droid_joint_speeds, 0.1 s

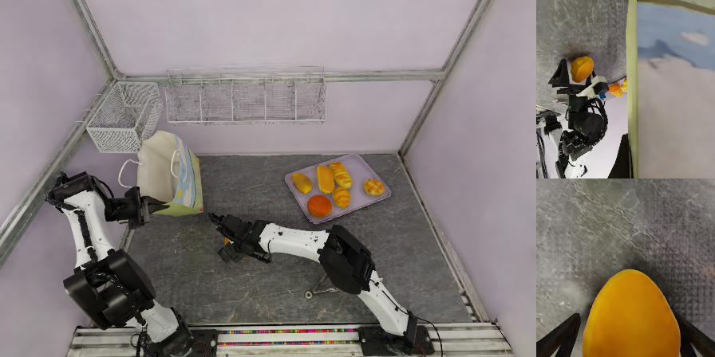R joints 61 133 103 -35 7 13, 286 164 21, 33 31 -89, 71 -70 1, 96. L joints 34 91 89 -86 53 -60, 304 352 254, 46 -66 -60, 88 23 42, 2. Camera -121 57 881, 64 -1 -77, -2 -100 0

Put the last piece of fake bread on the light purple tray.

[0.00, 0.00, 0.00, 0.00, 0.00, 0.00, 0.00, 0.00, 0.00, 0.00, 0.00, 0.00, 0.00, 1.00]
